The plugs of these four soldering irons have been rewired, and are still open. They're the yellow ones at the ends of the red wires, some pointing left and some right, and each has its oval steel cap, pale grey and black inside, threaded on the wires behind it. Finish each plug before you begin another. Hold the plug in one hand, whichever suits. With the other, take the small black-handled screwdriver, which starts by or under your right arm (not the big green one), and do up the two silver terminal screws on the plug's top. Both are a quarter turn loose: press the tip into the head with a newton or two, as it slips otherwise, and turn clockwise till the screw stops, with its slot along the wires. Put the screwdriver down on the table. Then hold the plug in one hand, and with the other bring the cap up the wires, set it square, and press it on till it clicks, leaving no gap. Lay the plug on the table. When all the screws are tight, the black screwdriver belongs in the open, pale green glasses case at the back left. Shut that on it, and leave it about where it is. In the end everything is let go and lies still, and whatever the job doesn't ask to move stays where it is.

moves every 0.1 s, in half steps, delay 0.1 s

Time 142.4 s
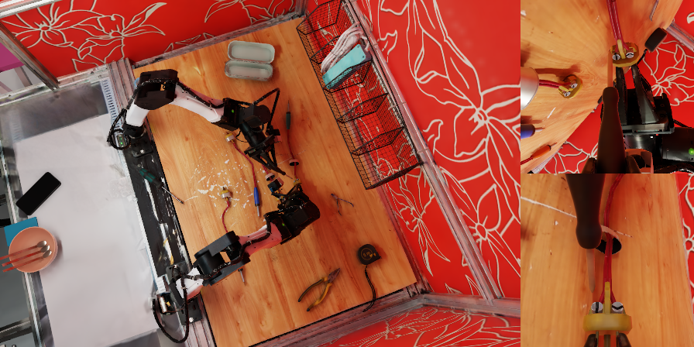C575 R539838333515555582566433533014 L519824346553542426569428508018

L504474498494494498490
L500480500
L497484501
L499484502
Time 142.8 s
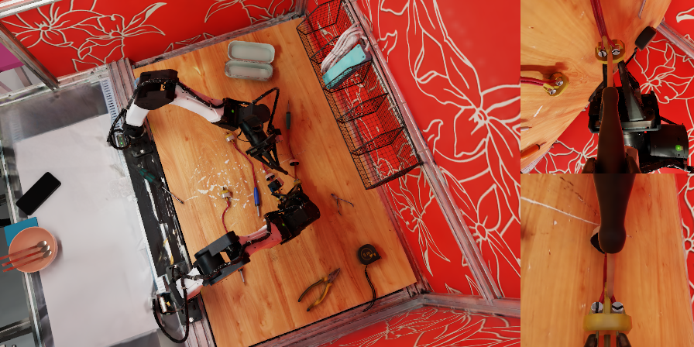C575 R539838333515555582566433533014 L519823346554540426568427510018

L499486502
L499486502
L499486502
L497488501
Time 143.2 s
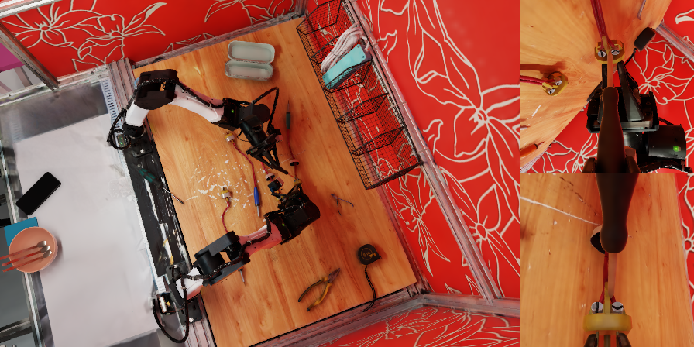C575 R539838333515555582566433533014 L520822346555540426569428512018

L497492501
L496500499
L496508499
L496510499
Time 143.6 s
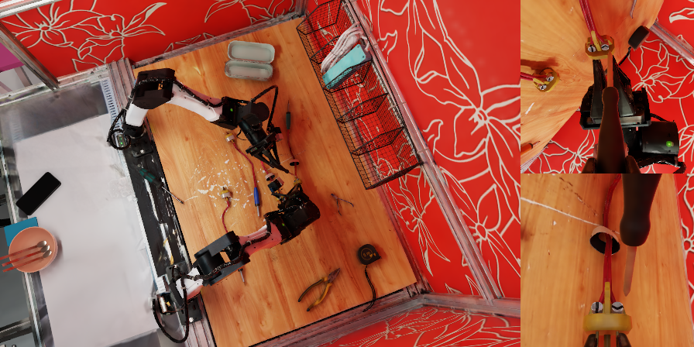C575 R539838333515555582566432533014 L519820346556539427568427513018

L498506499
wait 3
L502504497497504501490
L506504494498506499490
L507506493498506499490
L509506494498506499490
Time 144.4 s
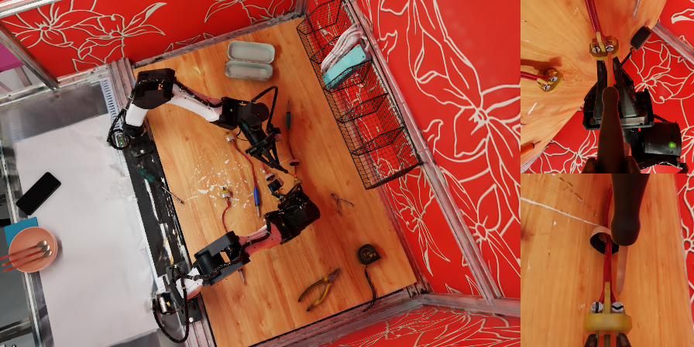C575 R539838333515555582566432533014 L519821346555539427568428512018

L509506494
L509506494
L508510496
L508510496
